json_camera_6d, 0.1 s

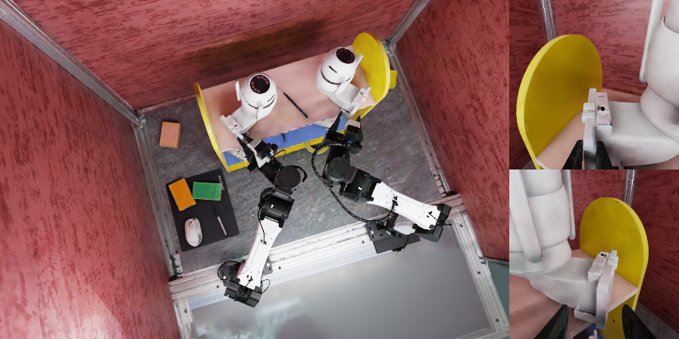R 268 -146 913, 31 -94 14, 95 30 -8, 45. L -33 -84 897, -69 -71 12, 72 -68 13, 9. Camera 1328, 0 -15 -99
{"right": {"position": [0.268, -0.146, 0.913], "rotation": [-0.035, -0.157, -0.987, 0.952, 0.296, -0.081], "gripper": 0.045}, "left": {"position": [-0.033, -0.084, 0.897], "rotation": [0.007, -0.177, -0.984, 0.721, -0.681, 0.128], "gripper": 0.009}}

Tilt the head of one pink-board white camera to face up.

{"right": {"position": [0.276, -0.157, 0.911], "rotation": [-0.023, -0.154, -0.988, 0.938, 0.340, -0.075], "gripper": 0.044}, "left": {"position": [-0.033, -0.084, 0.897], "rotation": [0.006, -0.175, -0.985, 0.721, -0.681, 0.125], "gripper": 0.000}}
